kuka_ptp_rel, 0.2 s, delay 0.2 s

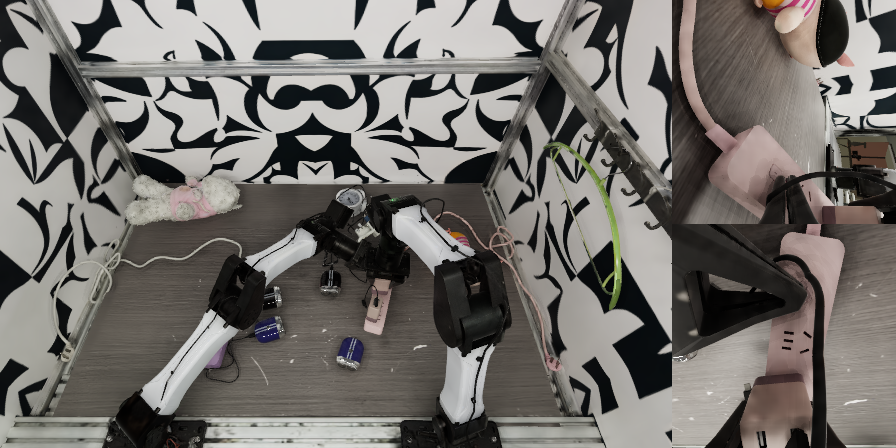R joints 19 110 89 -73 -5 26, 325 -181 93, -9 7 -99, -14 -99 -6, 41. L joints -36 165 146 -32 64 -22, 394 -191 48, -35 -87 -35, -41 -20 89, 0. Camera -132 -67 891, 63 0 -78, 0 -100 0

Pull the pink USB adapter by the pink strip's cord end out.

R: PTP_REL {A1 0.09, A2 0.43, A3 -0.95, A4 1.14, A5 -0.02, A6 0.02}
R: GRIP(0.0)
L: PTP_REL {A1 -0.02, A2 -0.10, A3 -0.28, A4 0.26, A5 -0.01, A6 -0.05}
